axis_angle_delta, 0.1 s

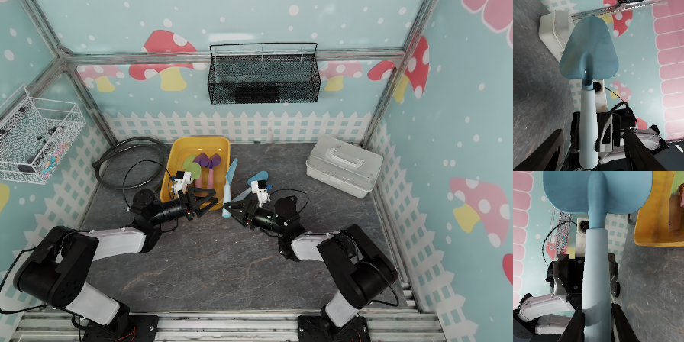R 293 0 192, 33 94 0, 19 -6 -98, 24. L 318 51 207, 34 -94 3, -19 -3 98, 57. Camera -118 -86 887, 62 0 -78, 1 -100 0

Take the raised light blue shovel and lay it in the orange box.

right position: -0.2 0.3 1.8; rotation: 0.80 -0.60 0.02 4.1; gripper: 0.0
left position: -0.3 0.1 1.2; rotation: -0.55 -0.82 0.14 3.6; gripper: 5.8
